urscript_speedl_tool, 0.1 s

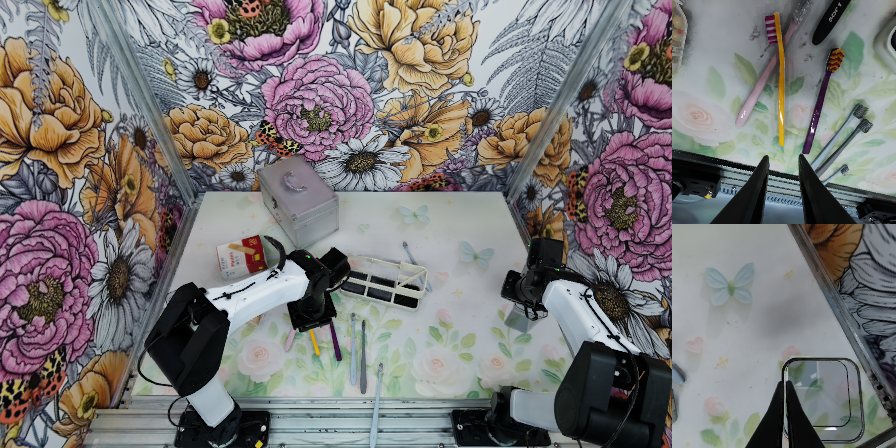R 461 774 424, 23 89 39, 88 -2 -47, 5. L -57 795 350, 0 100 -1, 95 1 32, 31. Camera 883, 0 76 65, 100 0 0

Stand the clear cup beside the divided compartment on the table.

speedl(in_tool([-0.011, 0.008, 0.030, -0.01, 0.01, 0.02]), a=5) # right
rq_move(255) # right
speedl(in_tool([0.000, 0.000, 0.000, 0.00, 0.00, 0.00]), a=5) # left
rq_move(169) # left
